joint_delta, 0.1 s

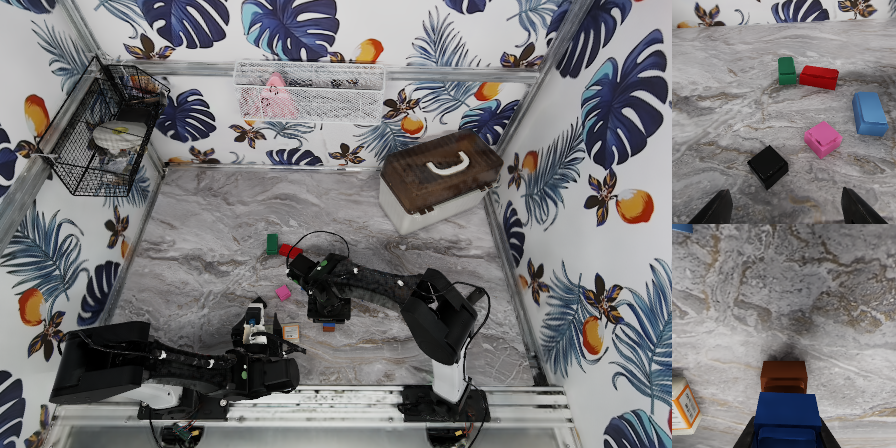R joints 55 109 76 -59 -1 55, 192 -27 53, -4 -1 -100, -1 -100 1, 31. L joints -83 79 20 -12 -70 -69, 182 143 80, 94 4 -34, 3 -100 -4, 69. Camera -123 -25 946, 57 -2 -82, 1 -100 2

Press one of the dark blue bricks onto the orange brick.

R505501487521503489493 L500500500500500500499
